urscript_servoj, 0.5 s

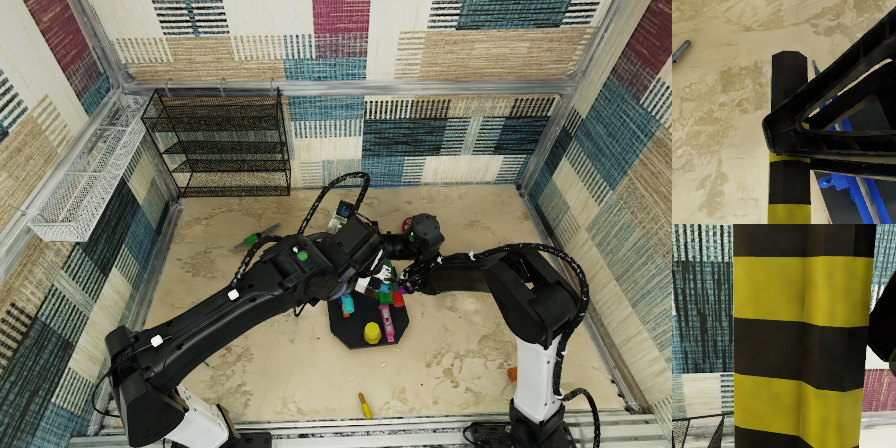R joints 32 113 61 67 -60 -80, 334 63 245, -3 99 13, -4 -13 99, 36. L joints -56 84 89 -64 -37 -26, 277 78 281, 71 0 -70, -24 -94 -24, 32. Camera -147 70 872, 65 -2 -76, -4 -100 -1
servoj([0.5545, 1.9710, 1.0615, 1.1649, -1.0507, -1.4004]) # right
rq_move(158) # right
servoj([-0.9770, 1.4731, 1.5566, -1.1191, -0.6404, -0.4502]) # left
rq_move(168) # left

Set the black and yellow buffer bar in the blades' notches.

rq_move(198) # right
servoj([-0.9242, 1.5007, 1.4839, -0.9951, -0.6145, -0.3886]) # left
rq_move(170) # left
